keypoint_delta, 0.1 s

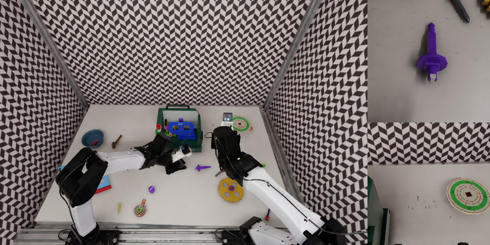R 165 605 458, 14 38 91, 99 -7 -12, 38. L 0 805 405, 73 68 11, 23 -9 -97, 20. Camera 870, 0 77 64, 100 0 0

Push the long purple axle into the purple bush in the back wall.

R500500500500500500500500500 L501491491501501511501496512
